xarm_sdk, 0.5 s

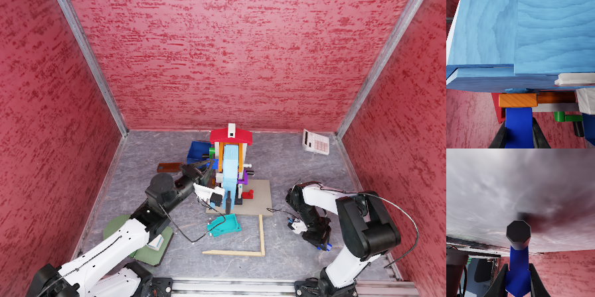R 147 -329 52, -40 -51 -77, 80 -60 -2, 21. L 303 82 311, 75 -67 0, 1 1 -100, 24. Camera -122 37 898, 65 1 -76, 2 -100 1
right.set_servo_cartesian([147.1, -328.9, 52.0, -178.4, 39.9, 54.2])
right.set_gripper_position(188)
left.set_servo_cartesian([302.9, 82.1, 311.5, -89.8, 0.8, -131.7])
left.set_gripper_position(209)

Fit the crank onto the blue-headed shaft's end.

right.set_servo_cartesian([166.7, -303.2, 96.4, -174.6, 30.0, 41.0])
right.set_gripper_position(0)
left.set_servo_cartesian([298.0, 76.5, 310.5, -89.8, 0.8, -133.8])
left.set_gripper_position(0)
